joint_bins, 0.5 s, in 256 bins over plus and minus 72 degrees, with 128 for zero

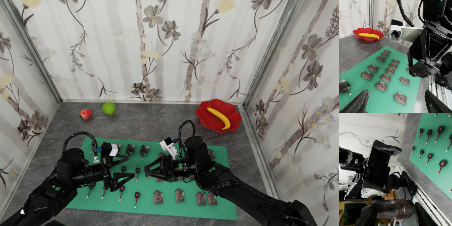R joints 35 75 44 5 -53 58, 202 11 228, -5 96 -27, 17 -26 -95, 51. L joints -20 50 25 8 45 -3, 219 93 221, 36 -90 -23, -87 -42 25, 83. Camera -99 -41 874, 67 -1 -74, 3 -100 4

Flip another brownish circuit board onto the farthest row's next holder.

128 140 125 165 116 161 109 126 134 123 154 135 130 224
